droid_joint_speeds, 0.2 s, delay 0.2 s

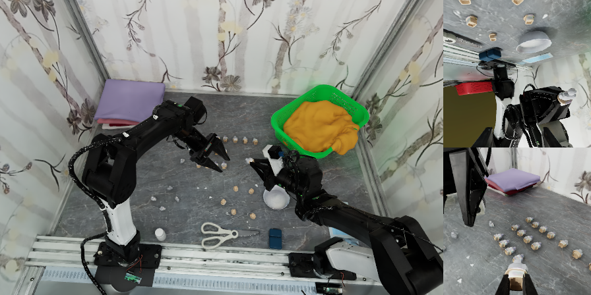R joints 26 68 18 35 -27 -5, 276 -83 158, 58 78 -23, 80 -60 -5, 13. L joints -26 105 86 -67 58 -85, 257 24 179, -35 -75 -56, 86 -49 13, 39. Camera -155 18 877, 56 1 -83, 5 -100 2

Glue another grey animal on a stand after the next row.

[0.32, 0.46, 0.26, -0.02, 0.68, 0.19, 0.93, 0.10, -0.36, -0.46, 0.15, -0.31, 0.28, 0.59]
